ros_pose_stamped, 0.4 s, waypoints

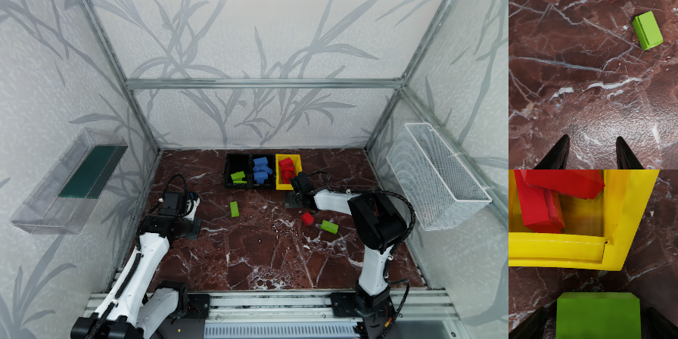R 410 -149 19, 52 -1 -85, -2 -100 0, 88. L 227 273 138, 41 -9 -91, -20 -98 0, 43. Camera -122 55 884, 64 0 -77, -1 -100 0
right_pose: {position: {x: 0.4095, y: -0.1487, z: 0.0195}, orientation: {x: 0.963, y: -0.010, z: 0.270, w: 0.004}}
right_gripper: {position: 0.0884}
left_pose: {position: {x: 0.2267, y: 0.2729, z: 0.1379}, orientation: {x: 0.971, y: -0.100, z: 0.215, w: 0.022}}
left_gripper: {position: 0.0427}

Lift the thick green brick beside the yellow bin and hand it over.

right_pose: {position: {x: 0.4113, y: -0.1476, z: 0.0199}, orientation: {x: 0.963, y: -0.008, z: 0.270, w: 0.001}}
right_gripper: {position: 0.0881}
left_pose: {position: {x: 0.2281, y: 0.2703, z: 0.1383}, orientation: {x: 0.970, y: -0.104, z: 0.216, w: 0.027}}
left_gripper: {position: 0.0417}
